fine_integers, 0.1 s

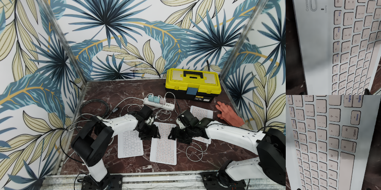R 201 -89 52, 9 44 -90, -13 -89 -45, 63. L 219 26 43, -10 -51 -85, -12 -84 52, 63. Camera -91 76 832, 63 1 -78, -2 -100 -3
20141,-8861,5214,-26739,2076,-755,6348,21868,2571,4338,25863,-1944,-915,6308

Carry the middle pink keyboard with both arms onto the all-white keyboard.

19656,-9318,3275,-26977,2177,-431,6444,21890,2553,3263,25895,-1949,-967,6387
